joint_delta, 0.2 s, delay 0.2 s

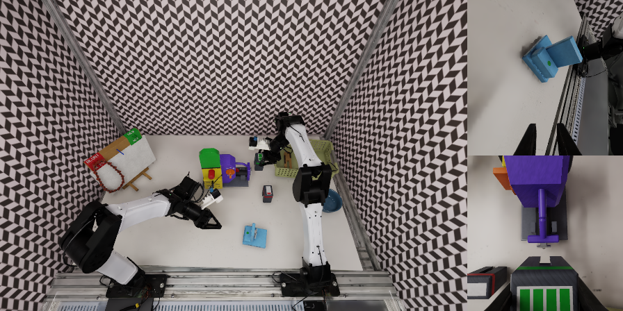R joints 6 138 139 -86 -31 -83, 465 -164 143, 0 52 -85, 100 1 1, 54. L joints -34 91 47 -23 52 1, 186 22 93, -25 -79 -56, -61 -33 72, 20. Camera -111 -40 878, 63 0 -78, -1 -100 0

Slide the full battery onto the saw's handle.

R509502497505500508489 L500500500500498500501
